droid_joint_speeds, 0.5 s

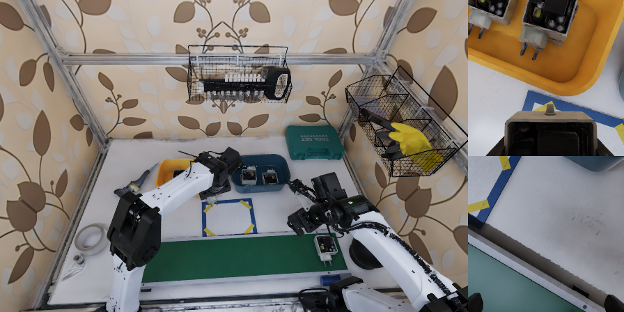R joints 13 62 47 -50 -6 -14, 240 -233 141, 39 20 -90, 47 -88 1, 94. L joints -41 118 102 -61 -21 -56, 380 54 125, 40 13 -91, 30 -95 -1, 59. Camera -107 30 867, 65 -7 -76, -9 -100 2

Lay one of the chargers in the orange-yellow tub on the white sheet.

[0.00, 0.01, 0.02, -0.01, -0.01, 0.00, 0.00, -0.31, 0.47, 0.14, 0.00, -0.07, -0.73, 0.81]
